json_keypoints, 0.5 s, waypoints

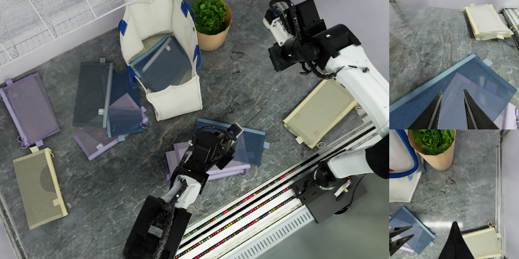R 362 -322 194, 44 0 -90, 0 -100 0, 0. L 243 -120 21, 18 -78 -60, -98 -22 -1, 38. Camera 102 87 1010, 22 -13 -97, -51 -86 0
{"right": {"points": [308.7, -322.2, 301.2, 361.7, -311.8, 193.6, 361.7, -331.8, 193.5]}, "left": {"points": [222.0, -26.4, 93.4, 215.0, -125.9, 20.8, 271.5, -113.5, 21.4]}}

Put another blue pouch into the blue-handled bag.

{"right": {"points": [308.9, -322.3, 301.2, 361.9, -311.7, 193.5, 361.9, -331.8, 193.4]}, "left": {"points": [212.0, 11.4, 91.3, 203.7, -86.7, 16.8, 260.7, -74.9, 17.6]}}
